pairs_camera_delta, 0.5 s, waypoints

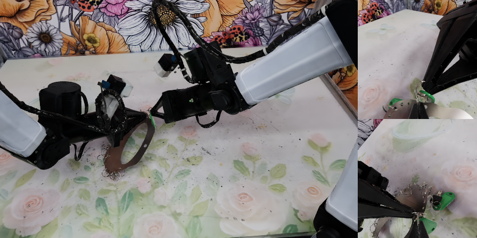R -55 -18 620, -77 19 61, 59 -16 79, 1. L -94 -5 628, 80 -18 57, 56 56 -61, 2. Camera 512, -2 -71 -71

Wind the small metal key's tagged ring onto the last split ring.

R: position x=+6 y=+2 z=+12 rotation rx=-3.0 ry=-0.7 rz=-1.9 grip=-1 | L: position x=-3 y=+6 z=+3 rotation rx=-1.3 ry=-0.7 rz=+0.0 grip=-2
